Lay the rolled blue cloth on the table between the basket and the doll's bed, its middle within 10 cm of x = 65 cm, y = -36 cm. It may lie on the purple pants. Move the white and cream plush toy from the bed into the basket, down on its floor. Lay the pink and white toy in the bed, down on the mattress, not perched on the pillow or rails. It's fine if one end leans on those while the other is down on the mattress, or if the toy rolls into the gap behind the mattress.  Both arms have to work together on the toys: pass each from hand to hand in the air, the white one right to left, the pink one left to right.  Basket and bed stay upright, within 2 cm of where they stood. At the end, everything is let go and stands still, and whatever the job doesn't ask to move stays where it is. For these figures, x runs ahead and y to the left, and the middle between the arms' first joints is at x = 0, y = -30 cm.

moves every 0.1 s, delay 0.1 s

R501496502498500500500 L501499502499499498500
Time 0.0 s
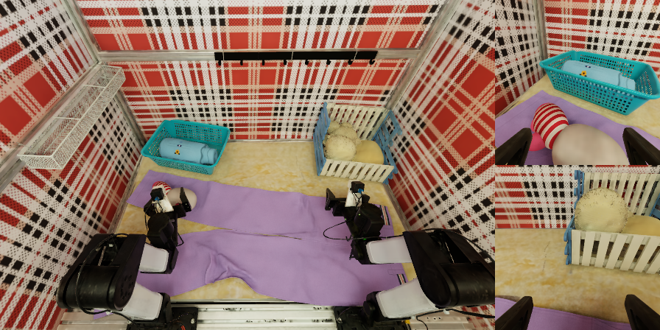C551 R588669365501521598600501499089 L432665360478507597597496522090

R502493505496501501500 L502497504498499496500
R504481512492502502500 L505492511496497491500
R505469519489503503500 L508485518496496487500
R508463523485504504500 L510485522493494483500
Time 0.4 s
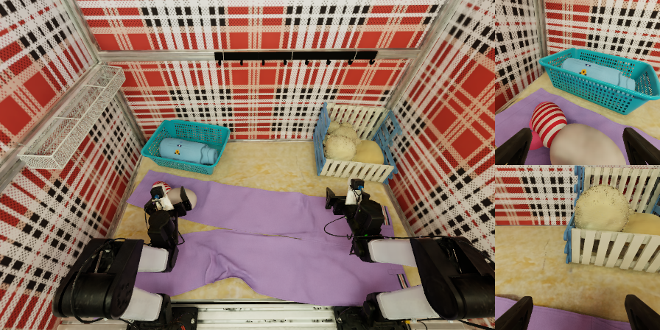C551 R588666367501525597600501499089 L433663361478510597597492523090

R510471520479505504500 L509492520489493481500
R509488513476505504500 L506501515487493483500
R510495512473505504500 L506503514486493482500
R511494513472506505500 L507502515486492481500
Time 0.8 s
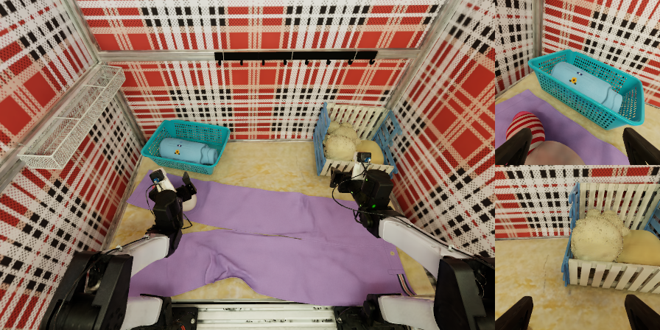C551 R590651376503535594600503496089 L437657369476518595593477528090

R511494512476506504500 L507499512489493484500
R512498516476506504500 L508495514489493483500
R513503518473507504500 L508498515487492481500
R512505515477506504500 L507499513489494484500
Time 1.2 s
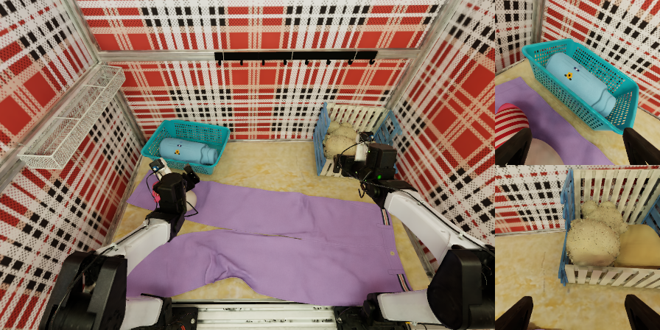C551 R593645385505553585599505491089 L439653375476530592587464535090

R512502517478507504500 L509501513488494483500
R512503517476507504500 L510505513486493482500
R511502518480506504500 L510504512488495485500
R511503515480506503500 L513505516489495483500
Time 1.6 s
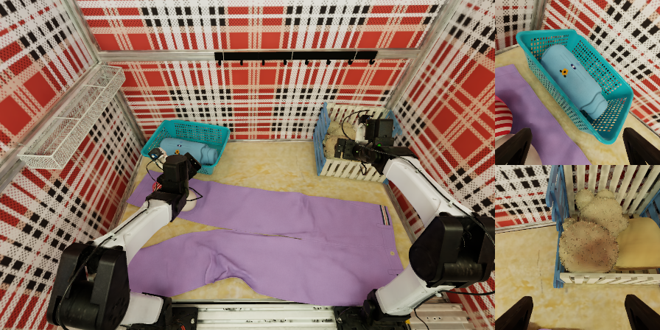C551 R596642396506568573599506486089 L442649381476541588577453543090

R511506510479506503500 L515511518487495480500
R509503510482505503500 L519517528486494477500
R508506504484505503500 L522522531486494475500
R506510491487504502500 L516521518488495482500
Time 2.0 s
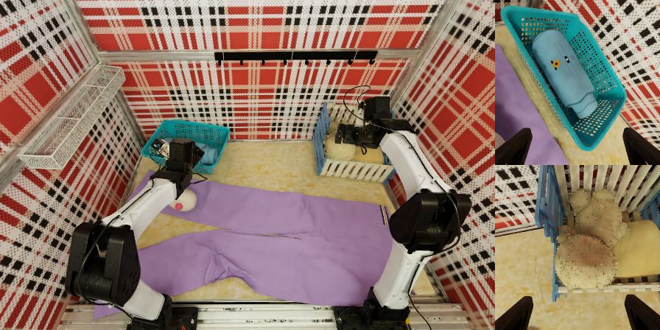C551 R599641405507577563598506481089 L446650390480553583565444552090

R504508490491503502500 L516524517488495482500
R503506490494502501500 L517523520488494480500
R503503494496502501500 L515516520491495483500
R503500497498502501500 L514519519491495483500
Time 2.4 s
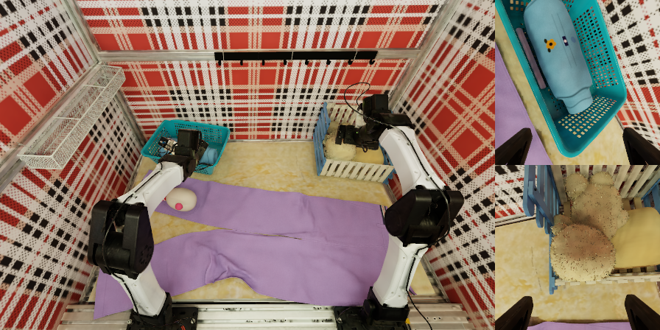C551 R599643403507582557598506480089 L450655399486563576551439560090

R503499498 L513520515490496484500
R503499500 L513517519491496484500
L509514512493497488500
L506514508493497490500
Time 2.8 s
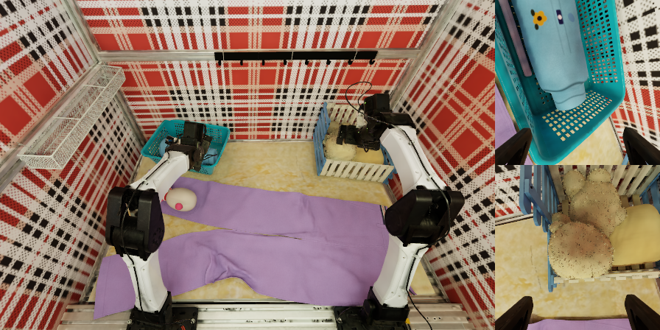C551 R600643403507583556597506478089 L455660406494569572540436565090

L504512507493497491500
L503510510494496492500
L502510508494497493500
L501511506494497494500
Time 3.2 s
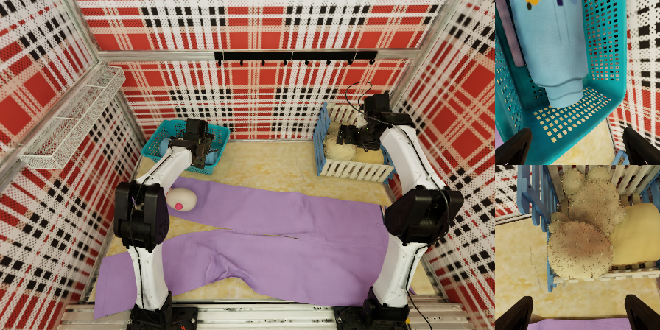C551 R600643403507583555597506478089 L458662409498572569533435569090

L500509504495497495500
L499509505495497495500
L499509505495498495500
L499509505495498495500
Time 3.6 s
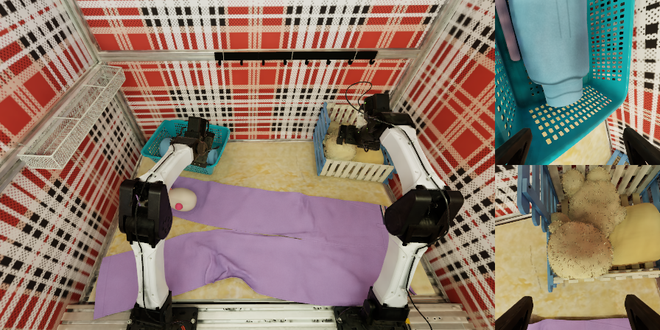C551 R600643403507583555597506478089 L459663411501574567529436571090

L498508502496498496500
L498507500496498498500
L497506499497499499500
L497505500
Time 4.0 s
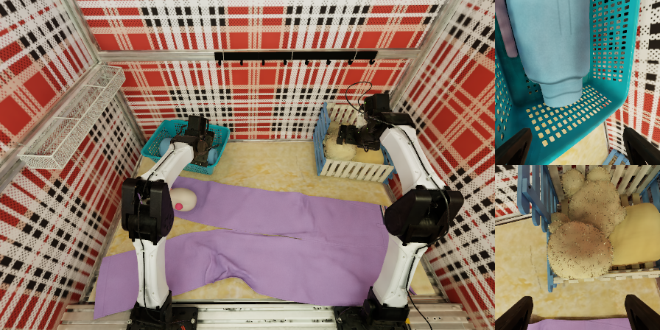C551 R600643403507583555597506478089 L459664412502575566526436572090

L497505500
L497505500
L497505500
L497503500
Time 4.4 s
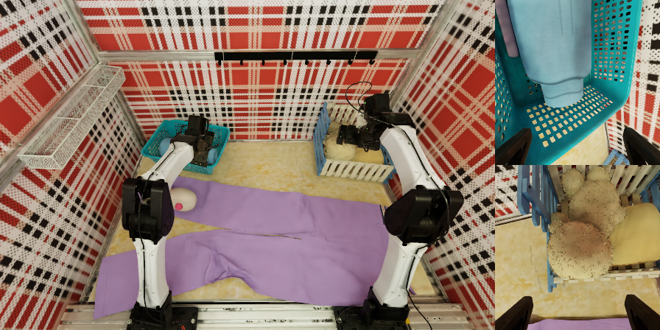C551 R600643403507583555597506478089 L459665412502576565526437573090

hold
hold
hold
hold
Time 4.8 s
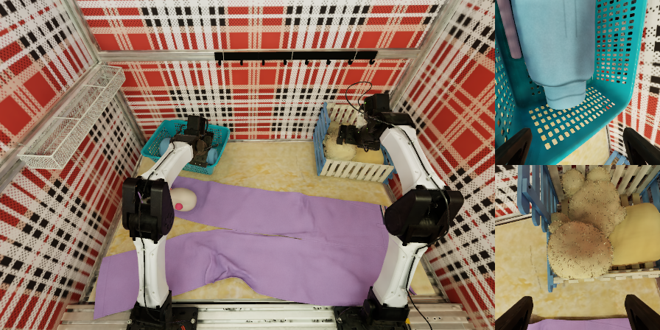C551 R600643403507583555597506478089 L459666412502577564525438574090

hold
L501513508
L501525516
L501530519
L500533521
L499531518
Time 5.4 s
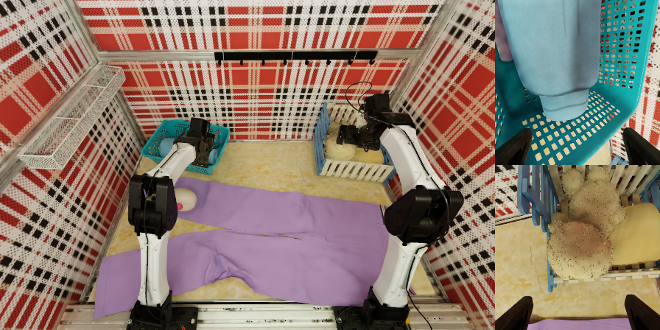C551 R600643403507583555597506478089 L459671417502576564525437574089

L500534514
L500537509497500501500
L501538505495501501500
L501532504495501501500
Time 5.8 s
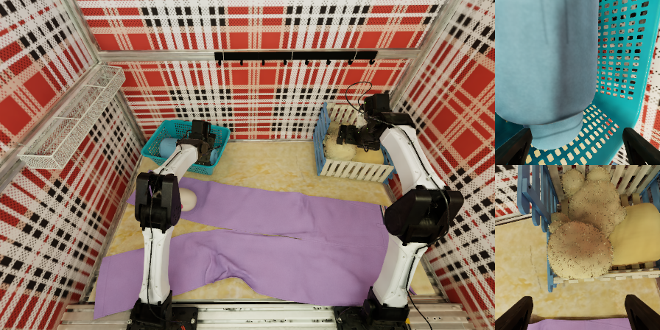C551 R600643403507583555597506478089 L459677423503574567523434572089

L500528502496501501500
L500520502497501501500
L499510501
L499508503
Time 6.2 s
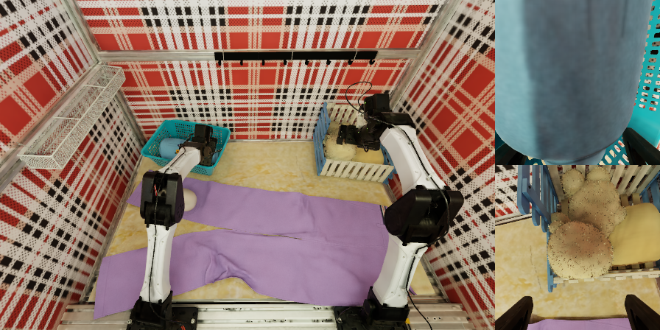C551 R600643403507583555597506478089 L459685424503577564524437574089

L499507504
L499508505
L500509505
L500507503
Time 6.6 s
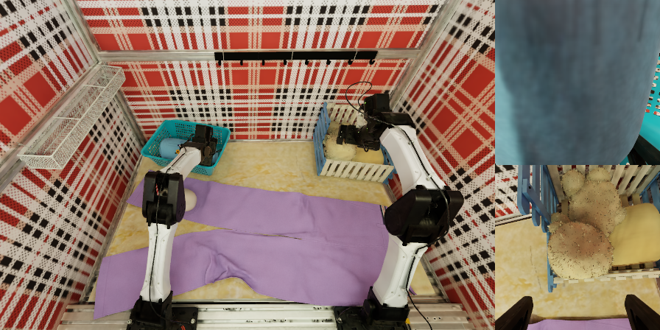C551 R600643403507583555597506478089 L459686425503577564524437574089

L499504502
L499502500500500501460
L499501500500500501460
L499500501501500501460
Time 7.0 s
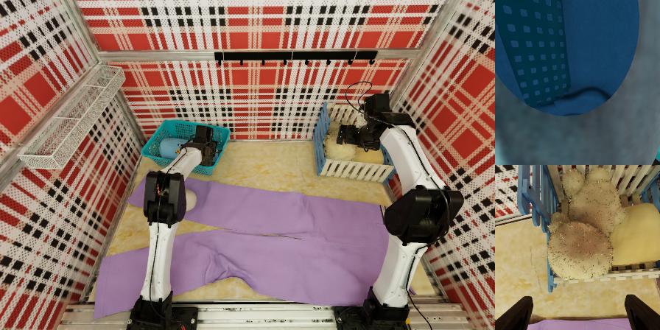C551 R600643403507583555597506478089 L459688426503577564524438574070

L499500501501500501460
L499500501500500501460
L499500501501500501460
hold
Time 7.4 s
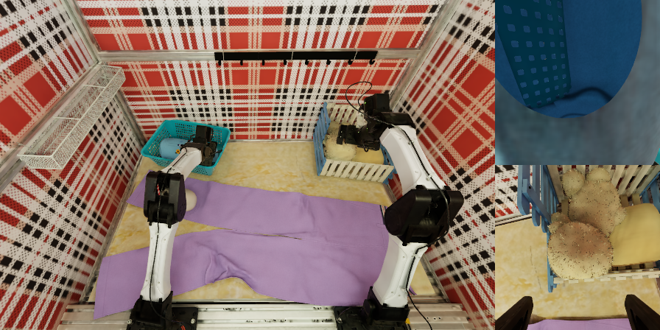C551 R600643403507583555597506478089 L459688426503577564524438575067

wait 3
R501510508 L500494503506500499490
R503519516500501500500 L501488506511500498490
R504529525 L502480507515501496490
R506534529500502500500 L504472509517501494490
R507530528 L504466511519501494490
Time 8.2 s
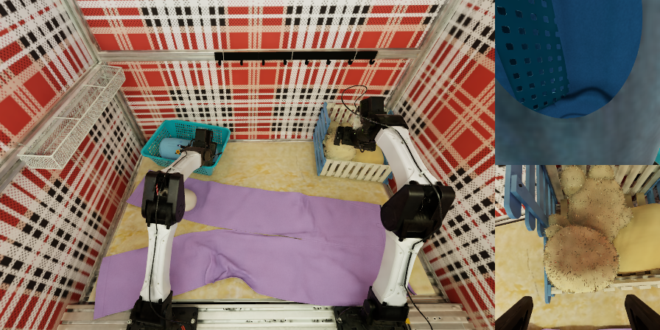C551 R600650408507584554597506478089 L459688426503572569523432570067

R506522523502503500500 L504451510519501493490
R506515520502502500500 L505437508520501493490
R505511518503502500500 L504424507520501492490
R505506512502502499500 L505426508519501493490
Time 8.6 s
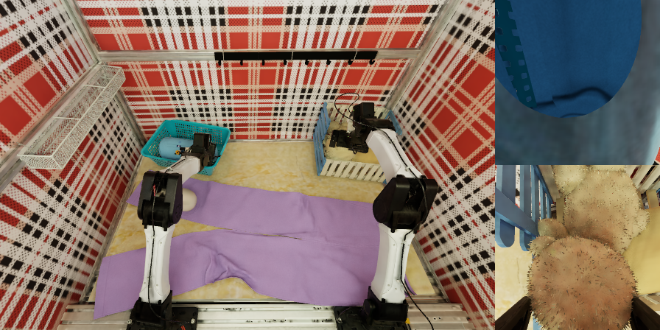C551 R602660415508584554597506477089 L459687426505566575521426563067

R503504505 L504429510518501494490
R502500502 L503434512517501496490
R502503505 L501422509518501497490
R502504504 L500423509518501498490
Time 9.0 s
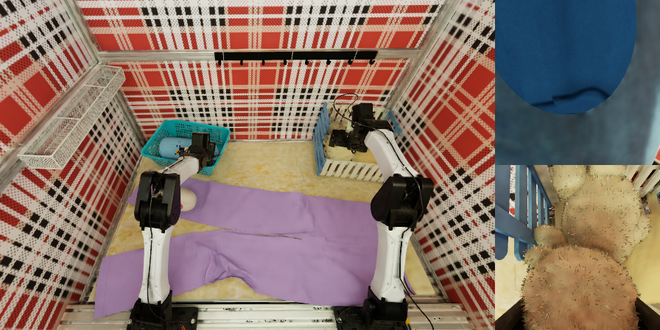C551 R602661417508583555597506476089 L460684425508564576518424562067

R502505503 L500424509518501498490
R502509504 L499415507519500498490
R501508503 L500422506518500498490
R501507502 L500427507517501498490
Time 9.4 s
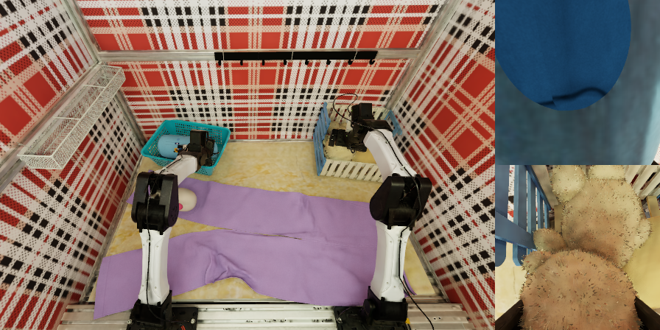C551 R603662419509583555597506476089 L459679425508562578517422560067

R501510504 L499419504518501498490
R501510504 L499424505517501499490
R501509503 L500428505517501499490
R501509502 L500431506516501499490
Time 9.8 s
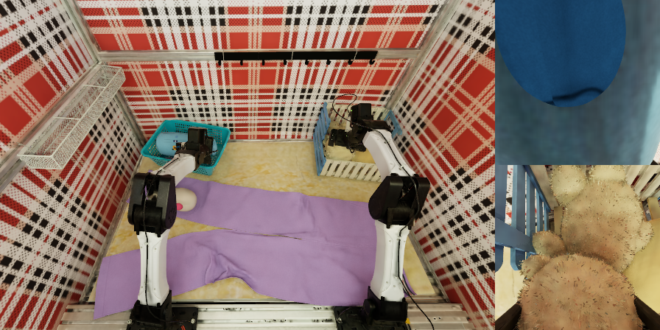C551 R603663420509583556597506476089 L459674425509559580516420558067

R501511503 L499422502517501499490
R501511502 L499424502516501499490
R501511501 L500426502516501499490
R501513502 L499419501517500499490
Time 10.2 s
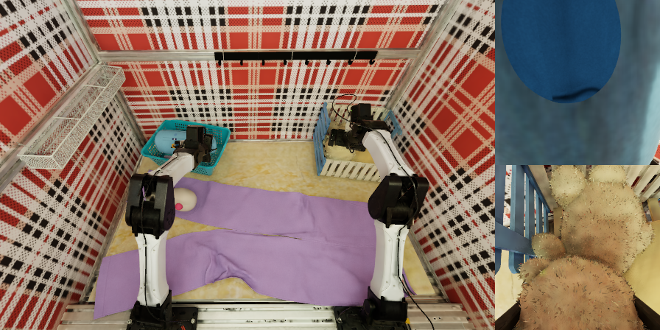C551 R603663420509582556597506476089 L459670424509558581516419557067

R501512502 L499426501516501499490
R501514503 L498421499516501499490
R501513502 L499426500516501499490
R501515502 L499423499516501499490
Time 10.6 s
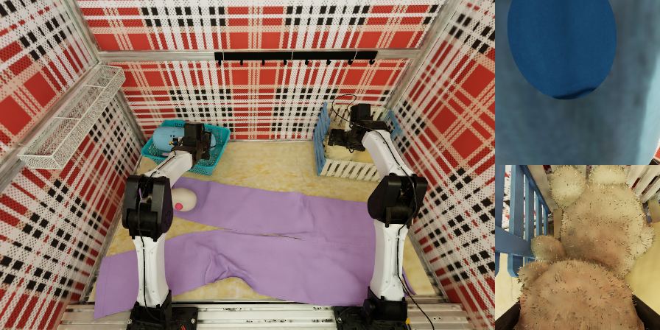C551 R603663421509582556597506476089 L459665423509557582515418555067

R500514501 L499428500516501499490
R500514500 L500432500515501499490
R500513500 L499429500516501499490
R500513499 L499427499516501499490
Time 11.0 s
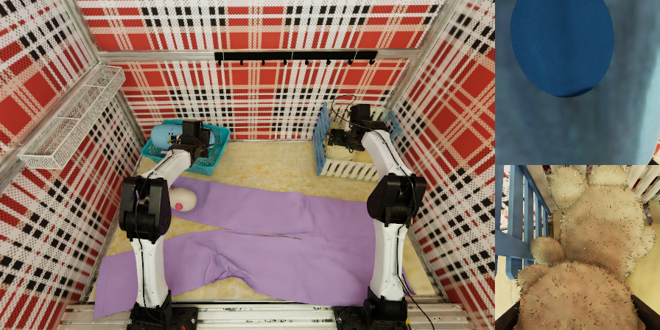C551 R603664422509582557597506476089 L458661422509556582515417554067

R500513499 L499428500516501499490
R500513499 L499427500516501499490
R500512499 L500427500516501499490
R500511498 L500427500516501499490
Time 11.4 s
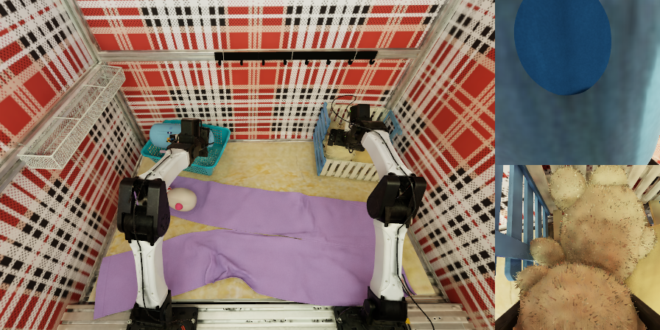C551 R603664422509582557597506476089 L458659422509556583515417554067

R500510498 L500427501517501499490
R500509497 L500428502517501499490
R500509497 L500426502518501498490
R500508497 L500428502517501498490
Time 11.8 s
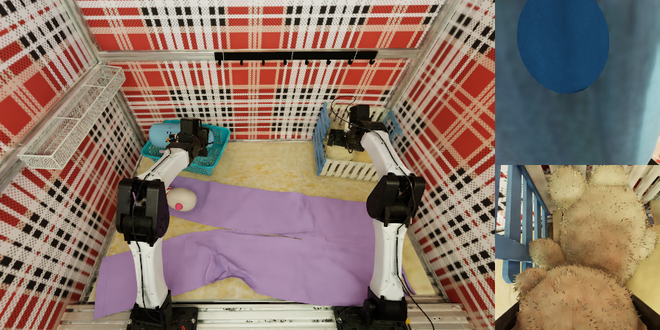C551 R604665423509582557597506476089 L458658421509556582515417555067

R500508496 L500426501517501499490
R500507496 L500428502517501499490
R500506496 L500429502517501499490
R500506496 L500429503518501499490
